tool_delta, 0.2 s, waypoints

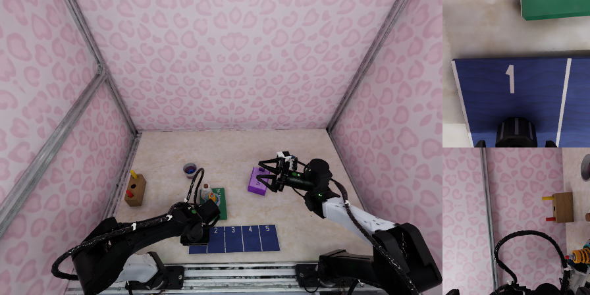R 139 626 410, -94 4 33, 2 100 -7, 80. L -100 850 234, 1 100 0, 100 -1 0, 43. Camera 884, -1 77 64, 100 1 0

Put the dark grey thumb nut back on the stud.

R500500500500500500501 L502501507500500501501
